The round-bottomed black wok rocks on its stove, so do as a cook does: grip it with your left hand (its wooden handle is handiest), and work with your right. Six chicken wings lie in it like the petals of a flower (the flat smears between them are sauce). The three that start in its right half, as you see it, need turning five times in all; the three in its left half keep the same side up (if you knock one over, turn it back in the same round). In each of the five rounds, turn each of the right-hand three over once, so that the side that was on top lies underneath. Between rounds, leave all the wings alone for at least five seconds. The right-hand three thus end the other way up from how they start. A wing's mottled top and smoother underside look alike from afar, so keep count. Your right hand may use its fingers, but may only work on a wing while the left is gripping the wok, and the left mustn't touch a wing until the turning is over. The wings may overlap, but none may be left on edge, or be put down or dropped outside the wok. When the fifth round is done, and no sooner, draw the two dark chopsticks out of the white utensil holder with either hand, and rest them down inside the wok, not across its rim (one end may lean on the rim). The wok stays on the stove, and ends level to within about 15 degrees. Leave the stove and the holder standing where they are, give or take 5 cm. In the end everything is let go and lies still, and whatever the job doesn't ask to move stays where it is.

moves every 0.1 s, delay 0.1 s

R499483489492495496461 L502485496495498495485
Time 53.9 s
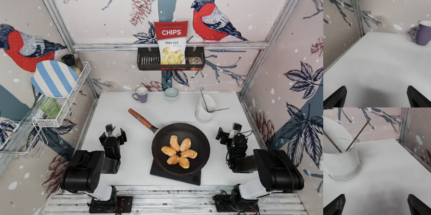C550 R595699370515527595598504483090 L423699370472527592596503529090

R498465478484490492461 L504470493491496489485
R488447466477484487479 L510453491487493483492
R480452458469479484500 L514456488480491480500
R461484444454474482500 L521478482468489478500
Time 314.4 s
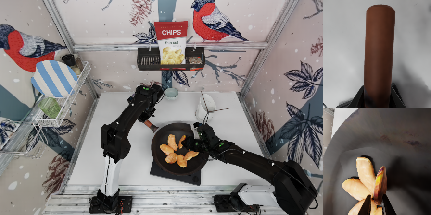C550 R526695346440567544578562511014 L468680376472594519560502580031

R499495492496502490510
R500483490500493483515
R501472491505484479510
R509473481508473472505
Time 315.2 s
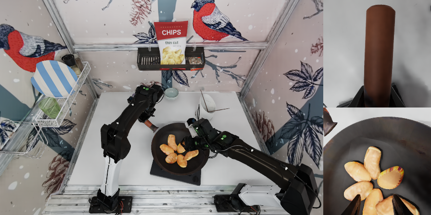C550 R527683340453579539586532539045 L468680376472594519560502580031

R525502455504458468500
R520503467502470477500
R514502479500482485500
R509500488499491491500
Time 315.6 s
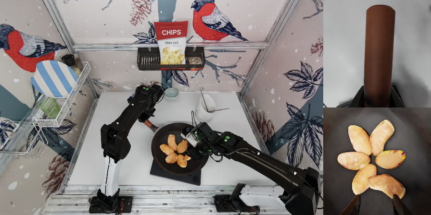C550 R532683328464589528569505572045 L468680376472594519560502580031

R505499492498495495500
R502497494498497497500
R501497494498497498500
R500498495
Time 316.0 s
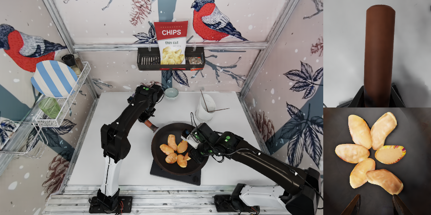C550 R534683326468591526565501576045 L468680376472594519560502580031

R500500496
R500502497
hold
hold
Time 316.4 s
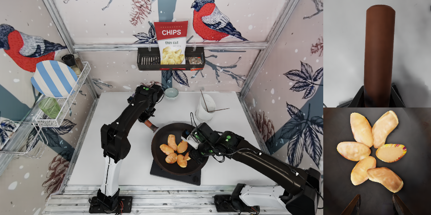C550 R535683325469592525564500577045 L468680376472594519560502580031

hold
hold
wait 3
R498503503500492493500
R497506506499484486500
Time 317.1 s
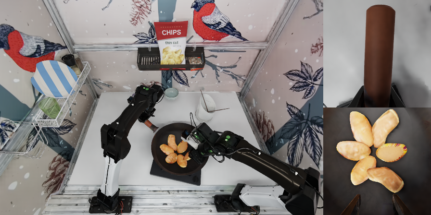C550 R535683325470592524563500578045 L468680376472594519560502580031

R497511508497474480500
R500514506495468476500
R505517504493463474500
R508517503491460473500
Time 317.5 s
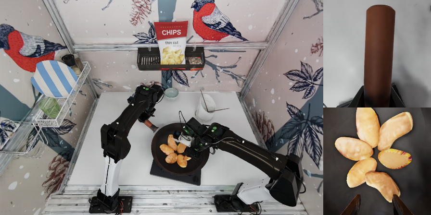C550 R531686329481597515543495590045 L468680376472594519560502580031

R510518501488457473500
R512519500485456473500
R515519497483456475500
R517518493480457476500
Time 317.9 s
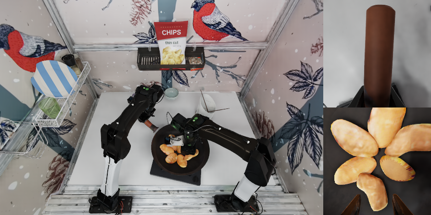C550 R529691333500600502503498600045 L468680376472594519560502580031

R520515490479460479500
R520513488478463481500
R519507487483474486500
R518502487488484490500
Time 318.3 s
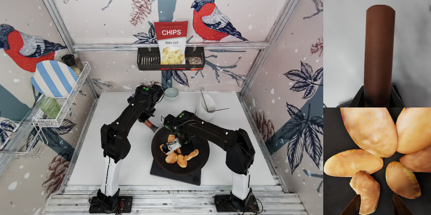C550 R530697334519598490469516594045 L468680376472594519560502580031

R516498488492491493500
R514497490494495494500
R513498491495497494500
R512498491495498494500
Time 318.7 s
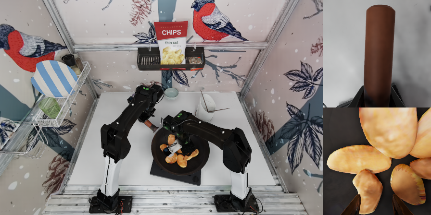C550 R532698334523597487460521589045 L468680376472594519560502580031

R510498492496499495500
R507499494497500496500
R504500497
R502501498
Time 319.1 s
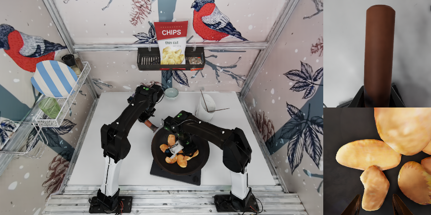C550 R534697332527595484460526588045 L468680376472594519560502580031

hold
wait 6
R502503498502501499500
R505506494503502497500
R506508494502502497500
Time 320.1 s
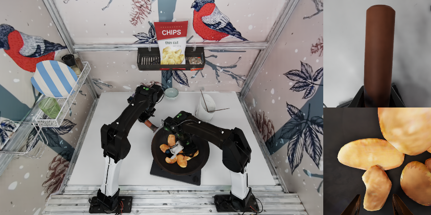C550 R535697331529594484461527588045 L468680376472594519560502580031

R505507497503502499500
R504506501503501502500
R504507502503501502500
R504507502503501503500
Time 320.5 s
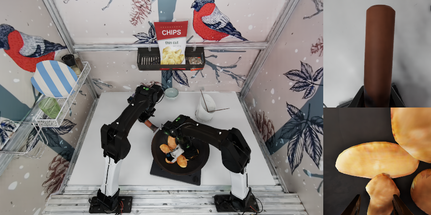C550 R536701329532593483462529588045 L468680376472594519560502580031

R505508502503501503500
R506509501502501502500
R507510500
R506509500
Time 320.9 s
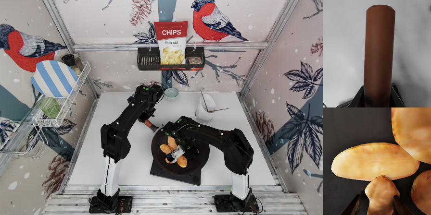C550 R537702329530594485461526588045 L468680376472594519560502580031

R506508499
R506508499
R507507499
R507506499
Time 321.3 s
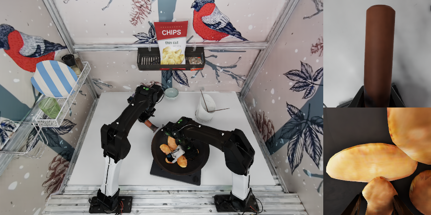C550 R537702329529595487461524589045 L468680376472594519560502580031

R507505498
R507505498
R507505498
R507505497
R507505497
R507505497
R507504497
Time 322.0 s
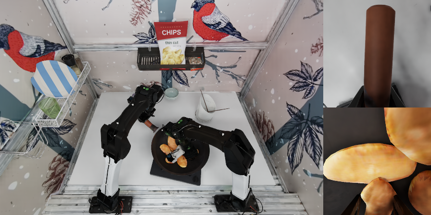C550 R536703329528595488461523589045 L468680376472594519560502580031

R508504497498501498500
R508504497498501498500
R507503497504499501500
R507502496510498504500
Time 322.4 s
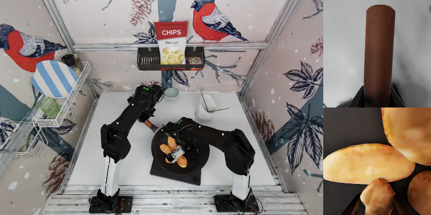C550 R536704330528595489460522589045 L468680376472594519560502580031

R507500495508498503494
R508501495504499500494
R507502496500500497488
R507502496499501498488
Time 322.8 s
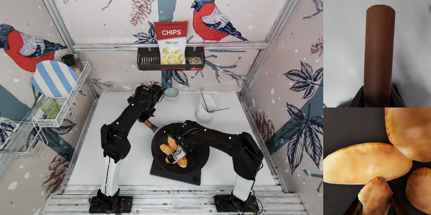C550 R537703330523597497458512590039 L468680376472594519560502580031

R507502497499501498488
R506503497499501498488
R506504497499501498488
R506505496498501498488
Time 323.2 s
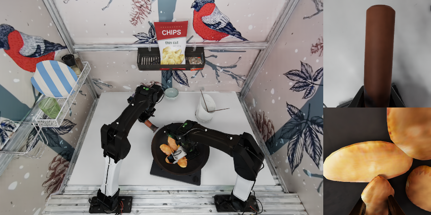C550 R537702330522597498458511590029 L468680376472594519560502580031

R506506496498501497488
R506506496498501497488
R507506496498501497494
R507507496497501497494
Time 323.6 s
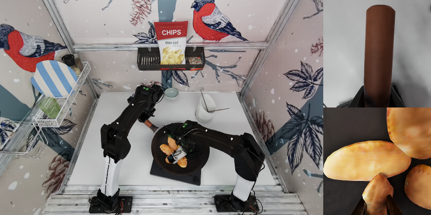C550 R536702330523597500457510590026 L468680376472594519560502580031

R507507496497501497494
R506507496497501497504
R506506496497501497500
R506505496497501497500
R503499497497501497500
R500493498497501497500
R495483500497502497500
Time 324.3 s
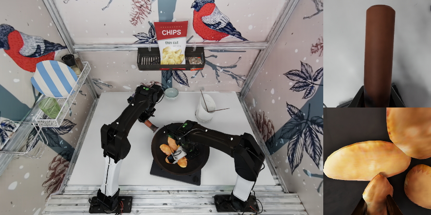C550 R536702330523597500457510590026 L468680376472594519560502580031

R491474501497502498504
R494478500498502498504
R498484496498501499504
R502492494498501499504
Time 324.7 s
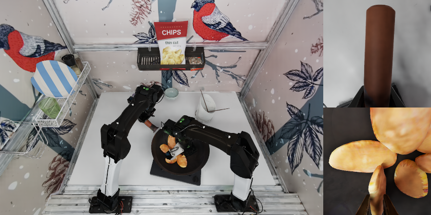C550 R534697332525597498458512590017 L468680376472594519560502580031

R500495496499501500504
R500500500500500500504
R500500500500500500504
R500500500500500500504
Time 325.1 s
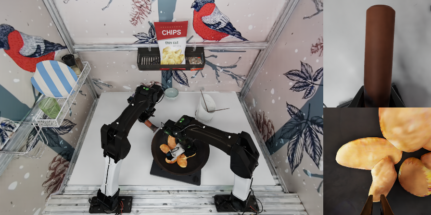C550 R535696331526596497458514590008 L468680376472594519560502580031

R500500500500500500504
R500500500500500500504
R500500500500500500504
R500500500500500500504
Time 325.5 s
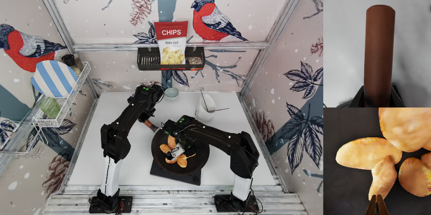C550 R535696331526596497458514590000 L468680376472594519560502580031

hold
R493507499494500506540
R487515498488500513540
R487514498489500512534
R490510500492500510511
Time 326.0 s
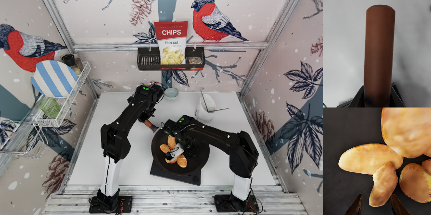C550 R533698330522597491458518589042 L468680376472594519560502580031

R492504501496499507505
R494502500498499505500
R496502501499499504500
R497502502499499503500
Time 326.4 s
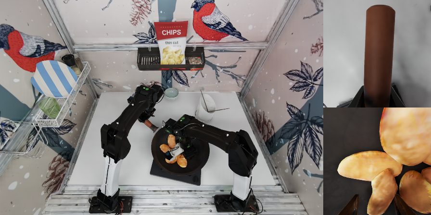C550 R532699329518598487457520588050 L468680376472594519560502580031

R498501502
R499501502
hold
hold
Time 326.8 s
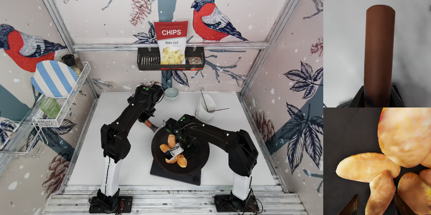C550 R531700330516598486456519588050 L468680376472594519560502580031

hold
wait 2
R503500502503508500494
R505500504507515501494
R505501504507515501494
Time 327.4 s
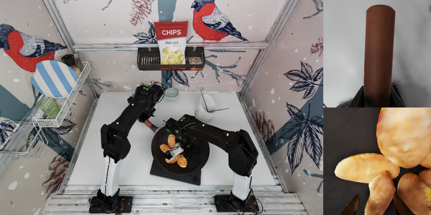C550 R531700330515598486456519588047 L468680376472594519560502580031

R503499505507511502500
R502499505506506502500
R504502503505504502500
R505504502504503501500
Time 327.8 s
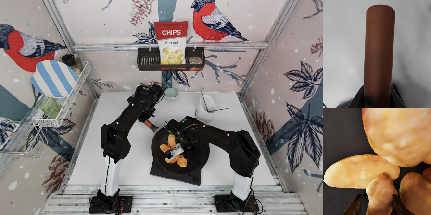C550 R532703330514598488465516592042 L468680376472594519560502580031

R507506501503503500500
R507507501502503499500
R508508499501502498500
R509506498500502497500
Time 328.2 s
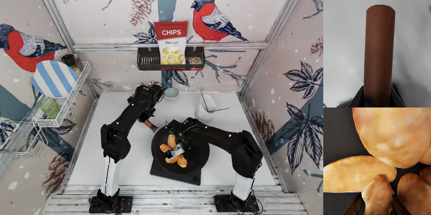C550 R532705331510599491466512593042 L468680376472594519560502580031

R509504496500502497500
R510502494499502496500
R510501494499502496500
R510501494499502496500
